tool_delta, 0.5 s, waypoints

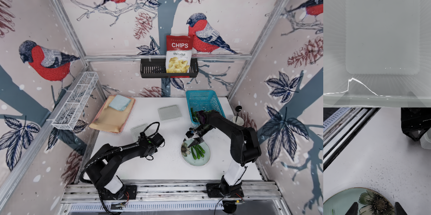R 159 772 348, -66 64 -38, -49 0 87, 39. L -103 868 347, -20 91 37, 92 4 39, 69. Camera 898, 0 77 64, 100 0 0

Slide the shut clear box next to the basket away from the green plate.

R500500500500500500501 L564500529487500520501
